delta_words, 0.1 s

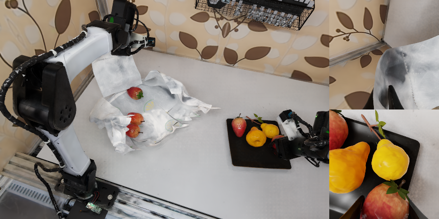R 401 665 346, -13 84 52, 97 0 25, 55. L -160 472 668, -18 61 77, -5 77 -63, 13. Camera 710, 0 80 60, 100 0 0

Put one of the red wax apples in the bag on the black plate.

R left 6 down 4 near 1 tipaway 1 ccw 2 tipleft 1 close 7 L right 0 tipaway 0 close 13
